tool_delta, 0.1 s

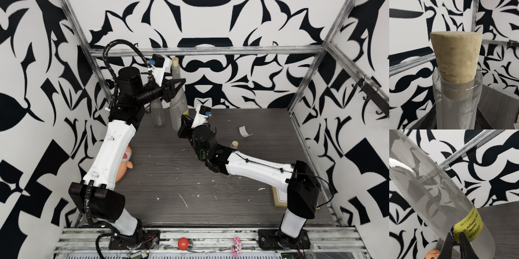R -44 549 507, -39 3 92, 78 54 31, 7. L -58 404 561, 77 2 64, 64 0 -77, 32. Camera 887, -1 78 63, 100 1 0

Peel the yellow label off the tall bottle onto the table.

R494492497518488499493 L499502500497500499468
